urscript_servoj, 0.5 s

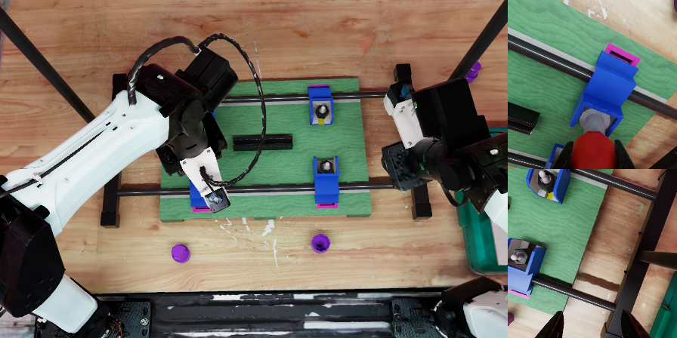R joints 21 67 52 -53 0 0, 248 -215 133, 36 13 -92, 34 -94 0, 49. L joints -36 101 78 -67 -1 118, 263 120 98, 2 0 -100, -44 90 -1, 30. Camera -7 3 846, 32 3 -95, -1 -100 -3
servoj([0.3648, 1.1694, 0.9141, -0.9211, 0.0004, -0.0002]) # right
rq_move(121) # right
servoj([-0.6327, 1.7545, 1.3685, -1.1697, -0.0232, 2.0645]) # left
rq_move(174) # left

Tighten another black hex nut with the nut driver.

servoj([-0.6305, 1.7628, 1.3660, -1.1747, -0.0139, 2.0315]) # left
rq_move(105) # left
